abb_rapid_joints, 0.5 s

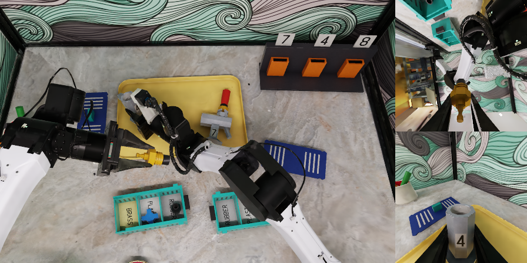R joints 44 148 94 43 -6 -1, 476 175 69, 64 75 -17, 76 -65 0, 40. L joints -11 82 71 -59 64 -102, 250 100 262, -3 -91 -41, 98 -10 16, 33. Camera 3 2 901, 43 -1 -90, 0 -100 0
T_ROB_R: MoveAbsJ [43.7,148.1,94.3,43.5,-6.1,-0.6], vmax, fine, tool0;
T_ROB_R: g_MoveTo 40.0;
T_ROB_L: MoveAbsJ [-10.5,82.1,70.6,-58.9,64.1,-102.0], vmax, fine, tool0;
T_ROB_L: g_MoveTo 33.0;

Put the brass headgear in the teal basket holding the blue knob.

T_ROB_R: MoveAbsJ [43.9,151.0,96.4,44.9,-6.4,-0.6], vmax, fine, tool0;
T_ROB_R: g_MoveTo 0.0;
T_ROB_L: MoveAbsJ [-10.6,82.4,71.1,-59.3,63.9,-101.8], vmax, fine, tool0;
T_ROB_L: g_MoveTo 0.0;
